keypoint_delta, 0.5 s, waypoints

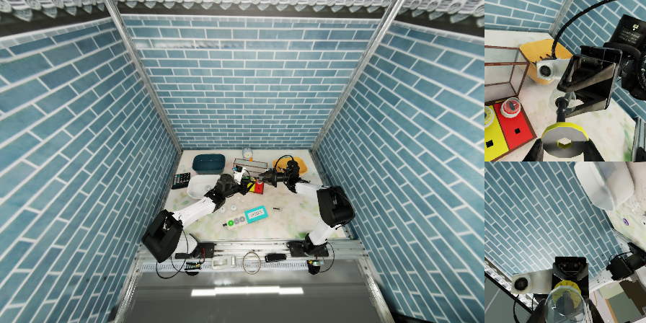R 113 691 443, -100 6 -1, 6 84 -54, 31. L 55 678 408, 83 26 50, 55 -51 -66, 33. Camera 891, 1 77 63, 100 -1 0

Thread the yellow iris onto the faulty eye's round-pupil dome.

R500500500501509494499491506 L502501505494506507505496494
